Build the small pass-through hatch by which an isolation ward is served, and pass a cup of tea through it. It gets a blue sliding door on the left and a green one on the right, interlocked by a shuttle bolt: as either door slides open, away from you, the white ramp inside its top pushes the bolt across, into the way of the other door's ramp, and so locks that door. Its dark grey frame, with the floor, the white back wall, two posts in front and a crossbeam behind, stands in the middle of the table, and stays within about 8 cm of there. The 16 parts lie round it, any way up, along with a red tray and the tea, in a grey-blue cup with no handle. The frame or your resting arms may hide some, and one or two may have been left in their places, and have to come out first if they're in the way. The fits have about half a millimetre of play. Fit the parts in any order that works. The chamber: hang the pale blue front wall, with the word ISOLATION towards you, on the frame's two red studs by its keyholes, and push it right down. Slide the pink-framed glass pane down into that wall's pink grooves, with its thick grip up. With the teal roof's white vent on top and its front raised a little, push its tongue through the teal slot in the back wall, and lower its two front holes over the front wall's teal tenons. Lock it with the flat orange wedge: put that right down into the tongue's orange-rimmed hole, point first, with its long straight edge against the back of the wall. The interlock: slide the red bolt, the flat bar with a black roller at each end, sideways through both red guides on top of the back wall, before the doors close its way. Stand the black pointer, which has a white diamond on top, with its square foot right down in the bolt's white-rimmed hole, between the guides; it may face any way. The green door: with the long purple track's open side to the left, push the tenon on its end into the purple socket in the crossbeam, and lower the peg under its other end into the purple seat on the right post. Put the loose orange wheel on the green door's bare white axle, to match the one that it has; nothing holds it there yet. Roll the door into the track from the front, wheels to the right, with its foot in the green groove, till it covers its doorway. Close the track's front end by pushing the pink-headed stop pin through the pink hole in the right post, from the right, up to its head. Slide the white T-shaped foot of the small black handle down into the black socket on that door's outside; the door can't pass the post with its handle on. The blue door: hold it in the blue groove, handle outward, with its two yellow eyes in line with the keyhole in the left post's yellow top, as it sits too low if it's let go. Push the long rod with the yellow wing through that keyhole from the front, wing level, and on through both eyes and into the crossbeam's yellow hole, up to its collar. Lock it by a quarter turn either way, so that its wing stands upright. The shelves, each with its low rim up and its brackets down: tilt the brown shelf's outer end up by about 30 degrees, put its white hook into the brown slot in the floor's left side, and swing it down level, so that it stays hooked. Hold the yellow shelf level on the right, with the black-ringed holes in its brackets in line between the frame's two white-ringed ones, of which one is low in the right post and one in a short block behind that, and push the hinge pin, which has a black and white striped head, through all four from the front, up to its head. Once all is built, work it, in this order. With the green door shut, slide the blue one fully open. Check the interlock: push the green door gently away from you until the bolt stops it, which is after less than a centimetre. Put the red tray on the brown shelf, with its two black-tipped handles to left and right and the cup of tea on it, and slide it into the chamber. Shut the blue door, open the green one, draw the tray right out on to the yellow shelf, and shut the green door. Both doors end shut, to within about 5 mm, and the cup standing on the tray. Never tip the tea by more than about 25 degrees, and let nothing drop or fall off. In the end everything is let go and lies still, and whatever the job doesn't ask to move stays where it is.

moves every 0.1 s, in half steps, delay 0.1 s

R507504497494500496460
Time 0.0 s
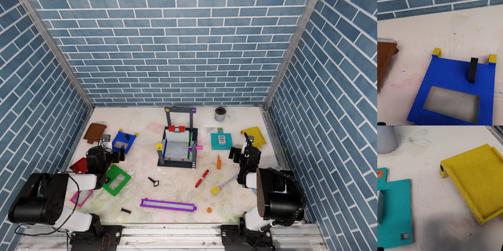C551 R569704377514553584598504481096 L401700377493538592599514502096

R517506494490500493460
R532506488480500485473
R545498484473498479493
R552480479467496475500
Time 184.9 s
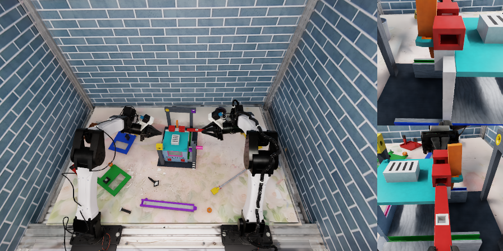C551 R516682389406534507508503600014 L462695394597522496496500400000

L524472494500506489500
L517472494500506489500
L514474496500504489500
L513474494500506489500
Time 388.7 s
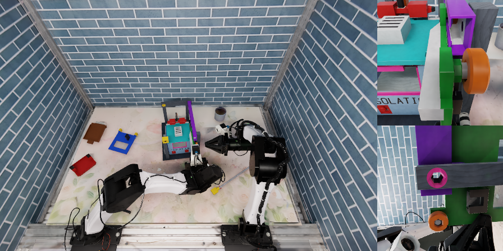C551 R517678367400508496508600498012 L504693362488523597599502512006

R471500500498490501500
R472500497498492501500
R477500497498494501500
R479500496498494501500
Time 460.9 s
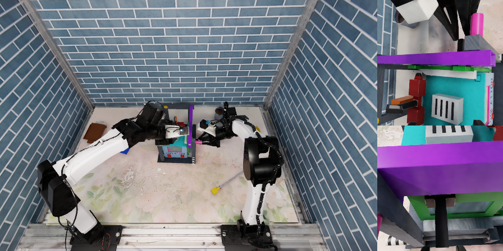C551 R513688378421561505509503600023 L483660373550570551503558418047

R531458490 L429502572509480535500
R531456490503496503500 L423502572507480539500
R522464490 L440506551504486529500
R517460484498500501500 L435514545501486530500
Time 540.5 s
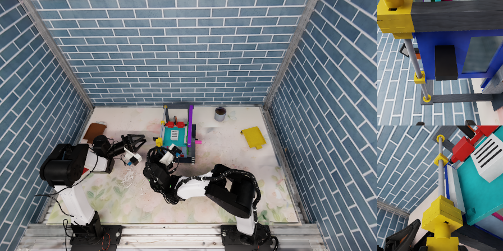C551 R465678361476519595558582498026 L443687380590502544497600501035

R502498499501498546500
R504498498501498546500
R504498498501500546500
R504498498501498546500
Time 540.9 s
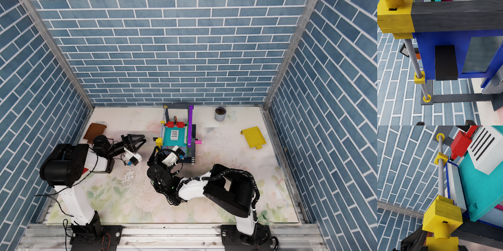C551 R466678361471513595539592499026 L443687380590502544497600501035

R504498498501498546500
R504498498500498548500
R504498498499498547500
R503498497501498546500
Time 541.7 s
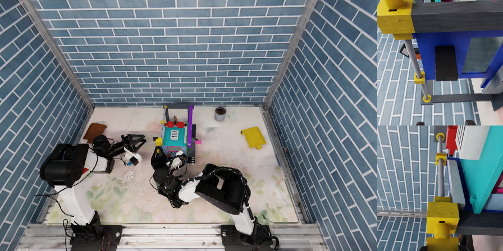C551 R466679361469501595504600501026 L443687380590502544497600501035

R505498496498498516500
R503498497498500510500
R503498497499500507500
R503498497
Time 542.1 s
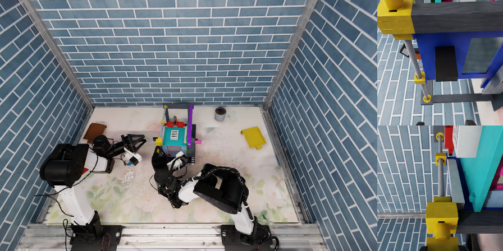C551 R466679361468499595499600500026 L443687380590502544497600501035

R503498497
R505498496
R505498498
R503498497
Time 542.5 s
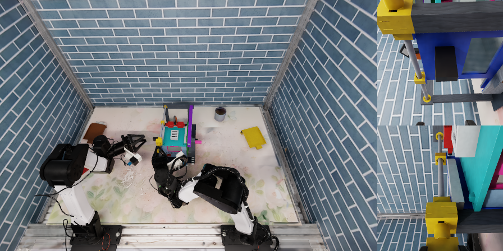C551 R466679361468499595497600500026 L443687380590502544497600501035

R503498497
R503498497
R503498497
R503498497
R503498497499500498514
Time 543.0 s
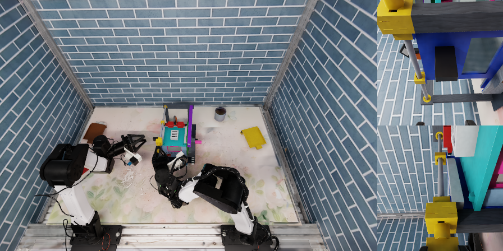C551 R466679361468499595496600500026 L443687380590502544497600501035

R503498497499500498514
R501498497499500498509
R493492494
R493492494
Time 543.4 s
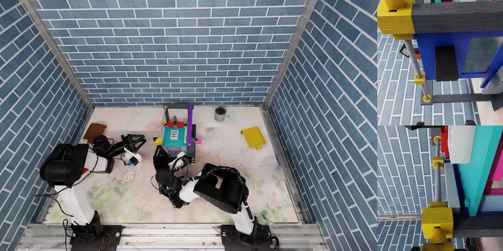C551 R467679361469500595497600500039 L443687380590502544497600501035

R493492494
R496494482 L491502509495496498515
R499498470 L483504516489492496515
R506502449 L466504531479484492508
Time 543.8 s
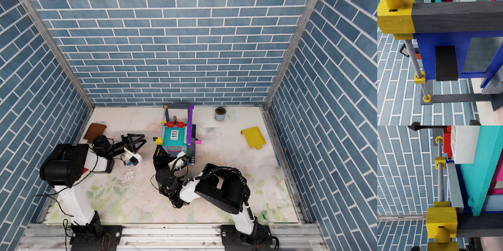C551 R467678360469499595497600500039 L442687380589502545498600499049

R513504437 L454504543469478490500
R516502442 L444500552464474488500
R516496453 L438494557463472486500
R513496475 L434494554461470482500
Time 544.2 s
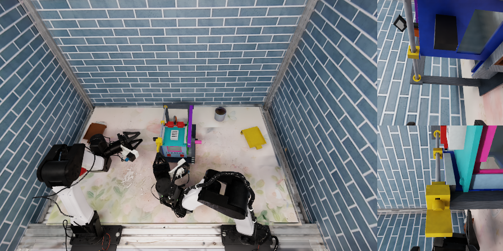C551 R468679350467500594498600499039 L434688386584506554504598483049

R510498489 L433498550459470481500
R505498496 L433500546458470480500
R503500497 L430498545460470479500
L428496539460468479500
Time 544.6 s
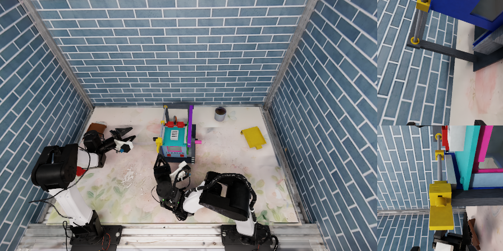C551 R469679349469500595497600499039 L422688393574512566519591463049

L427498537461468478500
L424498532461468478500
L424498530463468477500
L423500524463466477500
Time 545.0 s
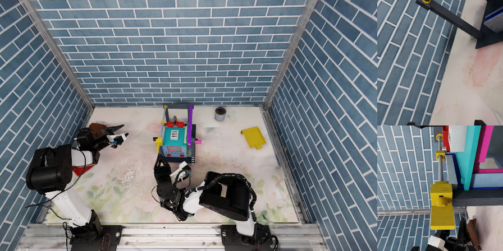C551 R469678349469499595497600500039 L411689396564518575536579451049

L422500522465466476500
L422500518465466476500
L422500516468466477500
L421500509470466476500
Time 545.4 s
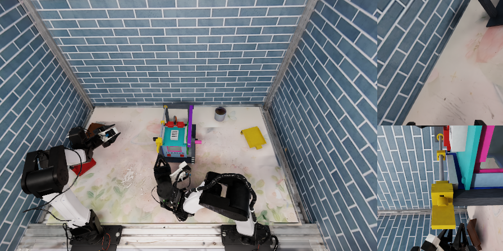C551 R469678348469499595497600500039 L398690398552526581554564445049

L422500507470466476500
L420500503471466476500
L421500501471466476500
L421502496473464475500
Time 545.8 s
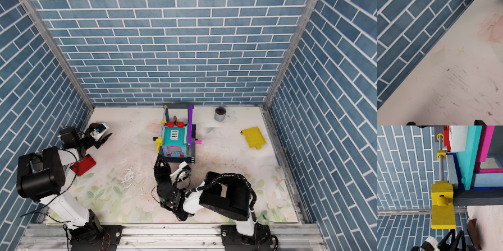C551 R469678348469499595497600500039 L386692397540534585571548448049

L422502493473464475500
L423504491473464475500
L423502491476464476500
L424502488476464476500
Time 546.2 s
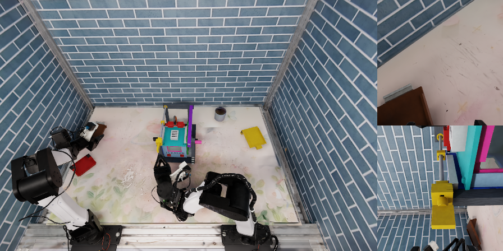C551 R469678348469499595497600500039 L376695394530541586584532455049

L428504486478464475500
L428508486478462475500
L433508488480464476500
L449504494486474484500
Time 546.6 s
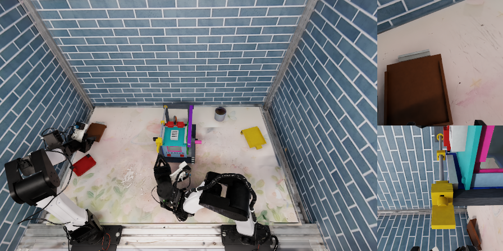C551 R469678348469499595497600500039 L364698390519550585595513472049

L457508502490478487500
L462512508491480489500
L464516512491482489500
L464520512491484491500
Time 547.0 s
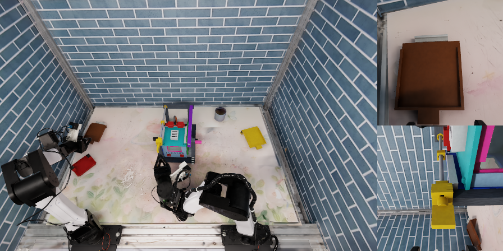C551 R469678348469499595497600500039 L360698390514552584598507480049

L472524515492488493500
L479524516493490494500
L483522521496494495500
L487520524497496497500
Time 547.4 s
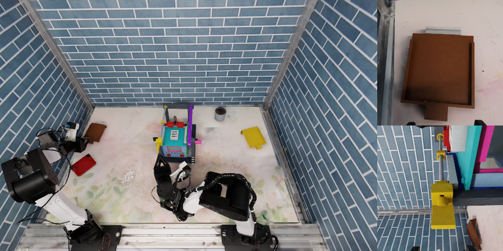C551 R469678348469499595497600500039 L357701390511555583599501486049

L488520527497496499500
L491516524
L493510519
L494506516
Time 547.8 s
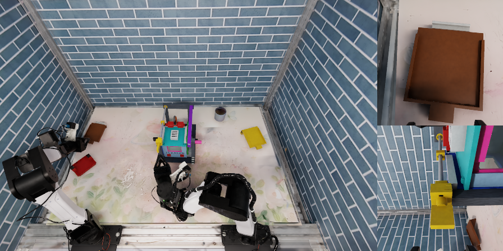C551 R469679348469499595497600500039 L356703391509557582599499489049

L495502518
L495502518
L495502518
L498504514
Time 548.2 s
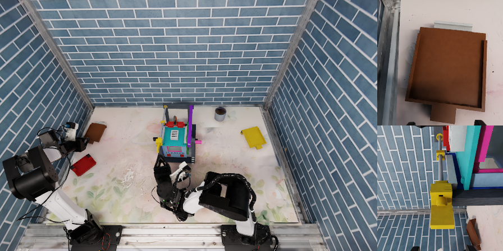C551 R469679348469499595497600500039 L355703392509557582599500489049

L500502511
L501500508
L501496506
L499496503
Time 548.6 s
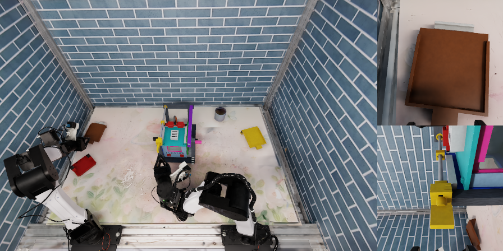C551 R469679348469499595497600500039 L355704393509557582599500489049

hold
hold
hold
L498516501500506500500
L496530502500510500500
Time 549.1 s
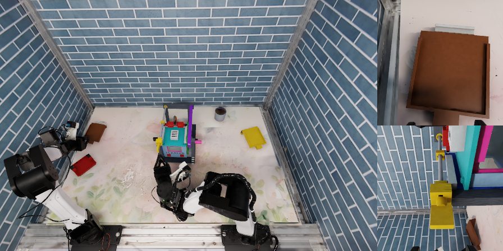C551 R469679348469499595497600500039 L355704394509556582599501488049

L497546503500516500500
L503548503500518500500
L503530503502516499500
L501518502504512500500
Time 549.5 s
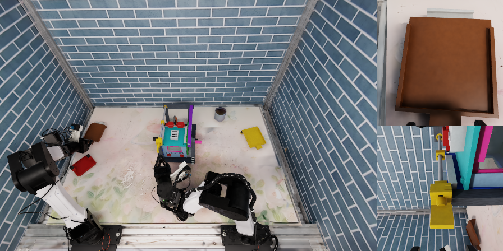C551 R469679348469499595497600500039 L356713394515559580598501481049

L497510503506510499500
L496508502504508498500
L500512500503506497500
L502512499503504497500
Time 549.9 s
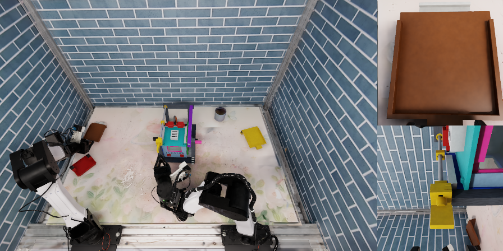C551 R469679348469499595497600500039 L356714396517557580597503477049

L504514500502504495500
L504516500500504496500
L506520499500504496500
L504514500500504496500
